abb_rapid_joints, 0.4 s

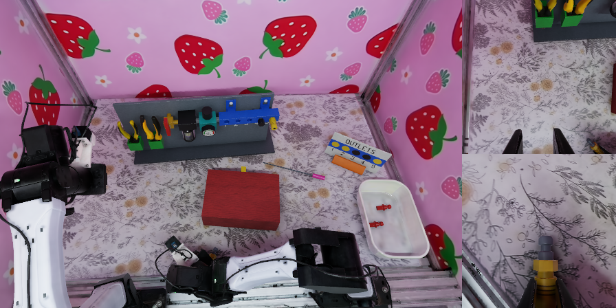R joints 87 118 68 -10 26 35, 101 156 16, 46 45 -77, 69 -72 0, 18. L joints 14 64 77 -72 7 12, 252 344 263, 50 0 -87, -1 -100 -1, 27. Camera -90 42 874, 55 -4 -84, -5 -100 1
T_ROB_R: MoveAbsJ [87.2,117.9,68.4,-10.3,26.0,35.1], vmax, fine, tool0;
T_ROB_R: g_MoveTo 18.1;
T_ROB_L: MoveAbsJ [13.5,64.0,76.6,-71.9,6.8,12.1], vmax, fine, tool0;
T_ROB_L: g_MoveTo 26.5;

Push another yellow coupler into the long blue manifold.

T_ROB_R: MoveAbsJ [84.5,109.1,74.7,-26.3,27.5,36.8], vmax, fine, tool0;
T_ROB_R: g_MoveTo 0.0;
T_ROB_L: g_MoveTo 27.1;
